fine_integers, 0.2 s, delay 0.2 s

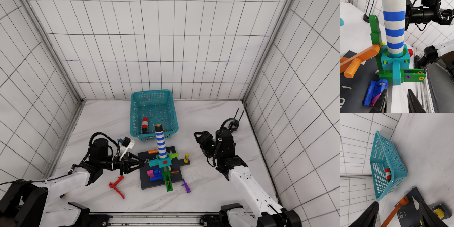R 325 -197 171, 75 43 -50, -28 -47 -83, 58. L 210 64 157, 7 -97 -22, -83 -18 53, 26. Camera -123 -60 886, 65 0 -76, 0 -100 0
32486,-19734,17143,-20318,8307,-7858,5792,21004,6396,15666,16600,-8271,7522,2627

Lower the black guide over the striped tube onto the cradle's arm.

37691,-25093,16474,-22218,8231,-11522,7075,21088,6411,15627,16645,-8253,7558,2624
